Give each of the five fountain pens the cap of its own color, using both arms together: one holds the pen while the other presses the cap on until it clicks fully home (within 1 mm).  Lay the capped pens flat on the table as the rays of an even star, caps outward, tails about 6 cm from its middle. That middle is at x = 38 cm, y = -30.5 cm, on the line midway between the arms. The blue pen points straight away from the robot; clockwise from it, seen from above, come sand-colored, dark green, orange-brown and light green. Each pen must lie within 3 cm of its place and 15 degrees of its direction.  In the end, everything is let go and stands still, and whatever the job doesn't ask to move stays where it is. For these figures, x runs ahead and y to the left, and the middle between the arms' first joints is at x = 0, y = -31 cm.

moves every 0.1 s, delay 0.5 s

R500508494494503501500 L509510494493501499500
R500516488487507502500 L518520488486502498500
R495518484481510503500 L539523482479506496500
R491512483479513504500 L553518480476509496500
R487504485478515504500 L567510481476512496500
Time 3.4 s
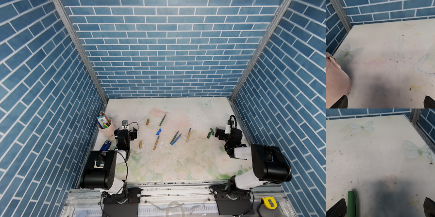C550 R608708376513545588599496488092 L435701370479537590598515517092

R486504482477516505500 L572509480474514496500
R484505480475517506500 L574512478472514498500
R484507477473518507500 L573513477471515500500
R480505477472519508478 L574517476470516502474
R478507477471519509478 L573519474470517504474
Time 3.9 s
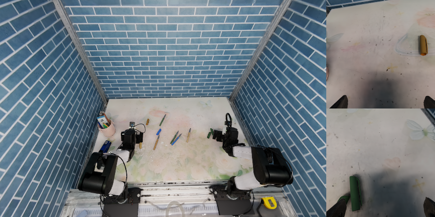C550 R603713372517562576598495482092 L452706366493556582599513500092

R477510477471518509466 L572517475472517505460
R477509479472518510478 L571514478474517506473
R478507485477515509471 L562511484479514505465
R479505491482512509482 L552509489484512504479
R485507493488508507490 L533510492489507503489
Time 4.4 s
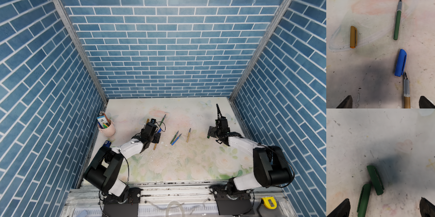C550 R592711371520582554595498468071 L486707364513578561596506471067

R490509496492505505500 L520511495493504502500
R495507496495503502500 L508509496496502502500
R496504497497502501500 L503505497497500501500
R497500498 L501502498
R497499499 L502500498
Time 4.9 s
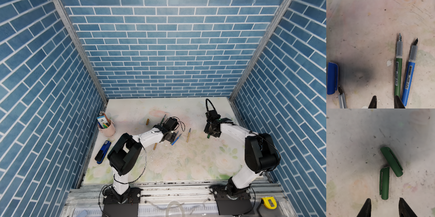C550 R583712370517594531589498455031 L514710363522589541587501451020

R498499499 L501500499
R498499499
R498500499
R499501498
R500501498 L500502498
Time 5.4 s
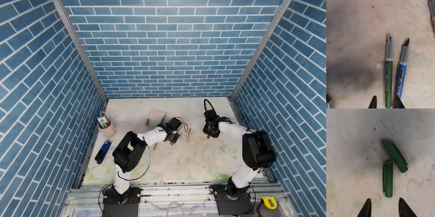C550 R582714369516595527588498453031 L515712362521590538587501450020

hold
hold
hold
hold
R502507504501500500500 L504506503501503500500
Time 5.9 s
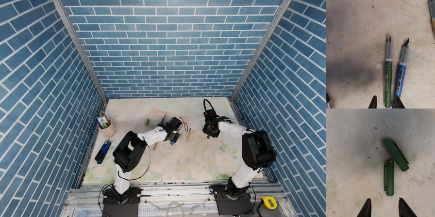C550 R581713369516595526588498452031 L516712362521590537587500451020

R504515507503500501500 L508513505502505499500
R506521509 L509519507502505499500
R508524508501499500500 L509519510502504499500
R509523508 L508517510502503499500
R509521507 L507515510
R507516504500499499500 L506510509502502499500
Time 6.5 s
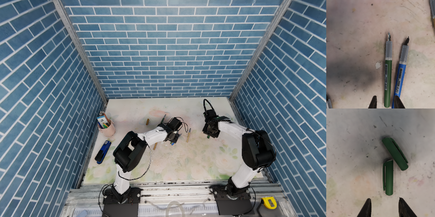C550 R581714370516595526588498452031 L516714362521591537587500450020

R507513501 L506505509
R506509499 L505500508502501499500
R505506499 L503499506
R505505498 L502499504
R505505497 L501499503
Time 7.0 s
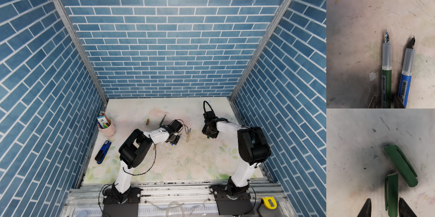C550 R583722372516595526588499452031 L518723363520592535586500449020

R505505497 L500499503
R505505497 L500499503
R504504497 L500499502
R502503498 L501499502
L501499502
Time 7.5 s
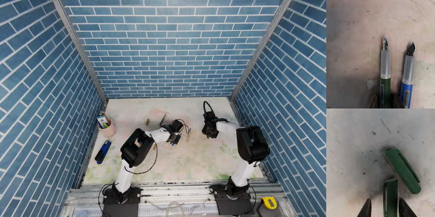C550 R583723373516595527587499452031 L519723364521591535586500448020

L501499502
hold
hold
hold
R500500500499500500469 L500500500501500500479
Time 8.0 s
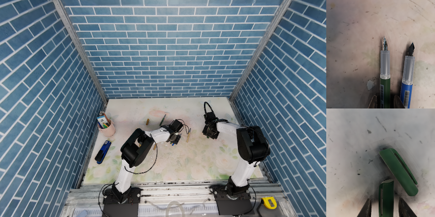C550 R584724372516595526588498452031 L519723365521591535585501448020

R500500500499500500469 L500500500501500500479
R500500500499500500484 L500500500500500500490
R500499500499500500484 L499501499500500500490
R500499500500500500484 L499501498500500500490
R500494497499501501490 L498498497499500501490
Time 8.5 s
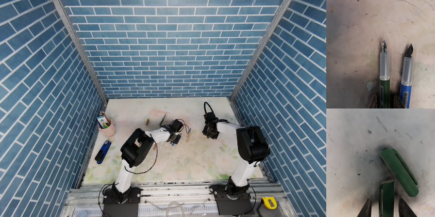C550 R584724372516595526588498453017 L519722365522591536585501447010

R499489495498501501490 L497495495498501501490
R490476501502503507490 L497488493496502500490
R481464509508504513490 L499480491495503498490
R461449523521508526490 L500469488492505491490
R445438533532510536490 L500459487490507485490
R434437535538512543490 L495452486486509477490
R427443531540511546490 L491452483483511472490
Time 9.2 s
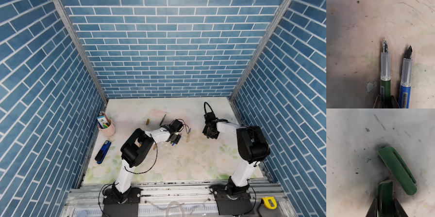C550 R584724371516596523588497453017 L519723365522591535585501447010

R430451525538510544490 L486461477478512470490
R435451523538510542490 L483471470475513471490
R442448523538510539490 L482476466472514471490
R446444522538510538490 L482475463471514470490
R452443521538510536490 L481474466471513470490
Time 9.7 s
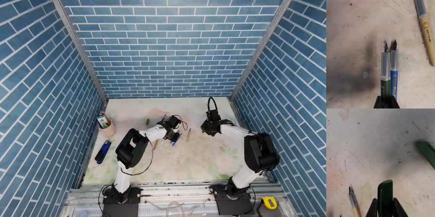C550 R571711377491589545578535448017 L519714363537590525580483443010

R457447518536511534490 L482475469470512470490
R460457512533511531490 L485480475473510474490
R462460507531511530490 L488482480476508478490
R464466503527510526490 L491483483482506482490
R468470500523509523490 L493483487486504485490
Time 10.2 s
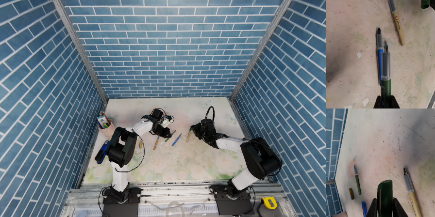C550 R547704379463556574546580462017 L508705358569572494559439447010

R473475495516505516490 L495486491490502489490
R476479492511502511490 L497489495492501492490
R484476496509502509490 L499490496494500494490
R491477500508502508490 L500491496494500495490
R497480503506502507490 L499491495494499496490
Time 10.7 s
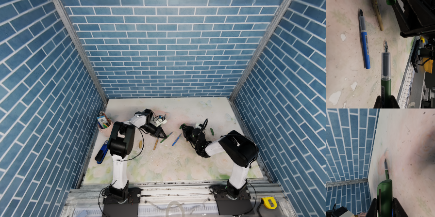C550 R530705378459528587522595480017 L503703355582551474539417459010

R498482503505502506490 L499491495494499497490
R497483502505501506490 L499492495494499497490
R497483502505501506490 L499492496494499497490
R497485501505501505490 L499493497495499497490
R497489500503500503490 L500495498497499498490
